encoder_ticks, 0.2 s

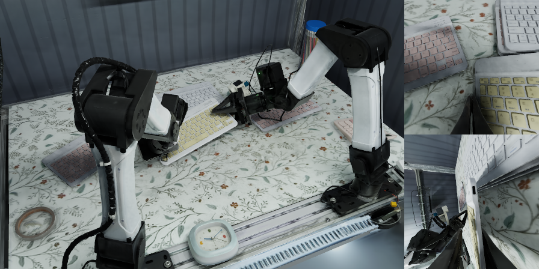R joints 15 111 43 38 -46 61, 374 -72 63, 37 86 -35, -7 -35 -93, 29. L joints -35 103 46 -2 -27 -33, 357 146 14, 64 9 -76, 11 -99 -3, 0. Camera -378 298 712, 69 -29 -66, -38 -92 0
2223,3309,2533,2476,1521,2747,29,1649,3223,2576,2030,1743,1670,0

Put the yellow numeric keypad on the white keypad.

2226,3303,2536,2512,1482,2753,24,1648,3222,2577,2030,1768,1673,0
